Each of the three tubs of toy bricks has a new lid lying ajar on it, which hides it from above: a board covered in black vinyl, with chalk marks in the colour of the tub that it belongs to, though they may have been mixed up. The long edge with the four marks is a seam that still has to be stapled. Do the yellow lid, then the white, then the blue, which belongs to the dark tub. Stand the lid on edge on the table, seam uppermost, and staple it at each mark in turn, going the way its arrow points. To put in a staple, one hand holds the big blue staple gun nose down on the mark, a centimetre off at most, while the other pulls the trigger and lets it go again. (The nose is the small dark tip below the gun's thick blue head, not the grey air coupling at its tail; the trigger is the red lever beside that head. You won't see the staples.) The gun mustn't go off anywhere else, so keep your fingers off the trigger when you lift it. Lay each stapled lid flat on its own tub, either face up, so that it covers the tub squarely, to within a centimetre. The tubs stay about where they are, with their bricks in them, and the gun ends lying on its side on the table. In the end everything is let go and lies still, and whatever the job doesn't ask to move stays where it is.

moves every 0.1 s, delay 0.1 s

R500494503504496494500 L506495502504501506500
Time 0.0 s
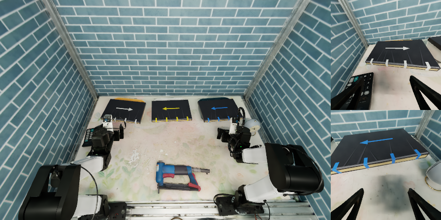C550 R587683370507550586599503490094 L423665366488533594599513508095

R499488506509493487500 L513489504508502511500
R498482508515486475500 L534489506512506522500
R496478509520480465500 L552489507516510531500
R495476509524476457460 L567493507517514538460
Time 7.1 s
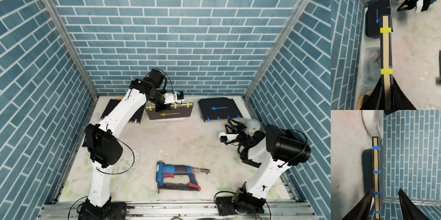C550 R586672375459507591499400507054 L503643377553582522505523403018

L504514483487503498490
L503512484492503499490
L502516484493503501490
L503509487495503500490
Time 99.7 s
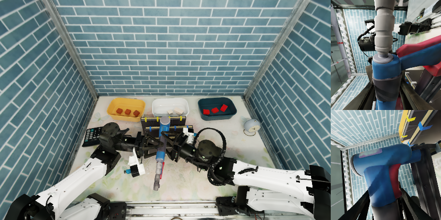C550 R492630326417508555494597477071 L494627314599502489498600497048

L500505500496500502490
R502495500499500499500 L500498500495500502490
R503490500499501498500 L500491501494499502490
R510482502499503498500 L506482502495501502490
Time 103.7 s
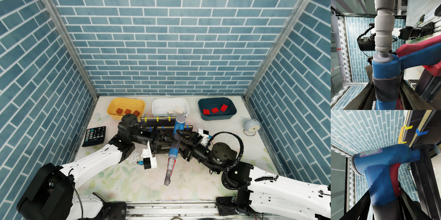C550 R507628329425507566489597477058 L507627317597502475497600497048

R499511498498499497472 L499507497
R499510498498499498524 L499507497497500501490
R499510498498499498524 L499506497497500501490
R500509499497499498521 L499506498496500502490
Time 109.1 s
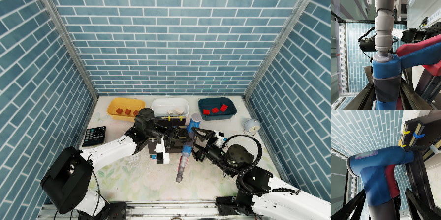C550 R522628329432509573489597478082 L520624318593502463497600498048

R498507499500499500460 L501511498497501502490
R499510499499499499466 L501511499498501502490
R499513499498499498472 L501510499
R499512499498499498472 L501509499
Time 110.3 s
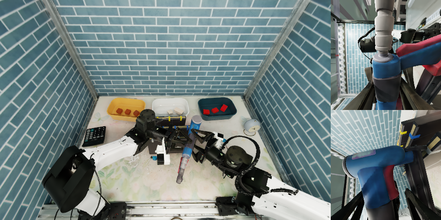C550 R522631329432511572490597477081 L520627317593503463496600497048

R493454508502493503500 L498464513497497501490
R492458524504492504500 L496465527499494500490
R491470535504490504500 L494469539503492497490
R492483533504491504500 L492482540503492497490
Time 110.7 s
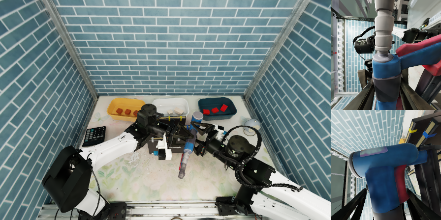C550 R522623335430512570492597475081 L521621321593503465494600494048

R491487525505491504500 L494495536502493498490
R493490510506493504500 L496500522503496498490
R496488503507496506500 L498498511505498497490
R498490500507498505500 L498494505506499496490
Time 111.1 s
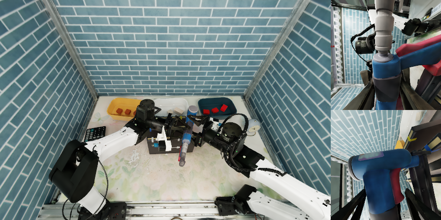C550 R520628344427516566495596472081 L520624330596504471493599490048

R499497501505499504500 L498496504505500497490
R500494501504500503500 L497497504505500497490
R500490502504500503500 L497496503504500497490
R500487502504500504500 L496494503504500497490
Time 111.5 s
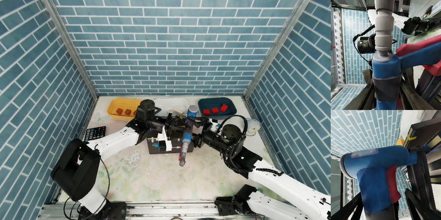C550 R520630343426514565495596473081 L520625331596504471494599492048

R500487502504500504500 L496494502503500498490
R501487502504501504500 L496493502503500498490
R501488503504501503500 L496493502503500498490
R501491502503501503500 L496493502503500498490
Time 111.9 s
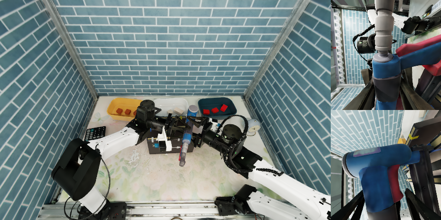C550 R520628343425513565494596474081 L520625331596503471494600493048

R501493502502501502500 L497494501503500498490
R501496501 L498495500
R501498501 L500496499
L500497499
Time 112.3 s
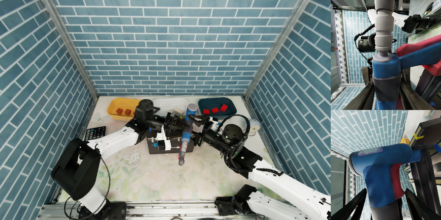C550 R520626344425510566492597477081 L520624332596503471496600495048

L500497499
L500498500
L500498500
L500498500
L500498500
L500498500
L500498500
L500498500
L500498500
L500498500
R499502499 L499501500
R499505499501499500500 L498504500501499498490
R498509499 L497509500
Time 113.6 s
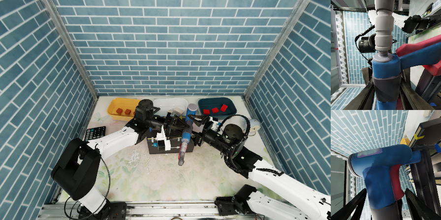C550 R520626344425509566492597477081 L519624331596502471496600495048

R498514499 L496515500
R499514499 L497515501
R499509499 L498513502
R499503499500499500460 L500511502
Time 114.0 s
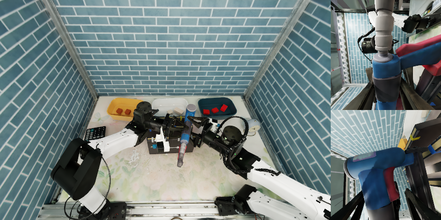C550 R520629344425510566492597477081 L518625331596501471498600497048

R499503500500499500460 L500510502
R499509499498499498466 L500509503
R499510499498499498471 L501508503
R499510499498499498471 L501508503
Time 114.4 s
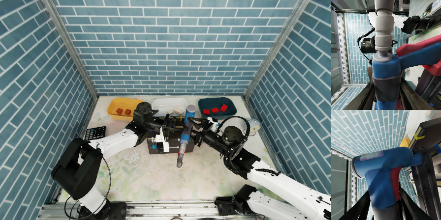C550 R520627344425507566490597479060 L518626331596501471498600496048

R499510499498499498471 L500507503
R499508499498499498523 L500507502
R499507499498499498523 L500505502
R499506499498499498520 L500505501
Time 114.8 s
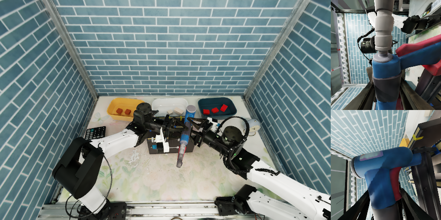C550 R520629344425508566491597477071 L518627331596500471499600497048

L500503501
R500489500 L500495500497499502490
R501482500 L500487501496499503490
R491474499501498501500 L492480500496497502490
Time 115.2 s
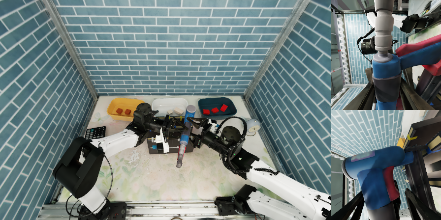C550 R519631343425511565493597475081 L518627331596501471499600499048

R482466498503496502500 L483474498496494502490
R467468498504493503500 L469476496497491501490
R457476497504491503500 L460481493499489500490
R465488498503493503500 L467490491500492499490
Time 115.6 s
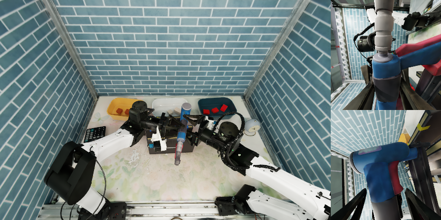C550 R513627343421513560495596473081 L513624332598502478497600496048

R476489500505496504500 L478497491500496499490
R490488501505499504500 L491498492
R494487502505500505500 L496496493
R497486501505501505500 L498493493
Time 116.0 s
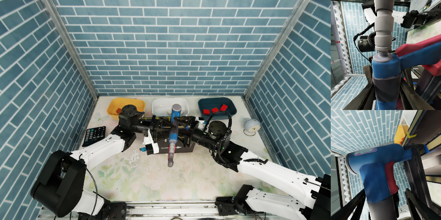C550 R506630342418515555498596471082 L506626332599502484497600494048

R498487501505501504500 L498492494
R498488501504501504500 L498491495
R498489501504501503500 L498491495
R498489501504501503500 L498491495
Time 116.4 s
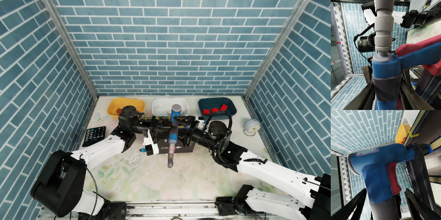C550 R506629342418513555497596473082 L506626331599502484498600495048

R498489501504501503500 L498491495
R499490501503501503500 L499491495
R500493502502501502500 L499492495
R500496501 L499494496
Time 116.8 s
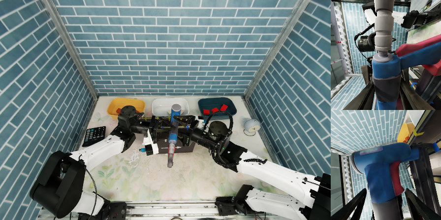C550 R505627342417510555495597475082 L505625331599501484498600495048

R500498501 L500497497
hold
hold
hold
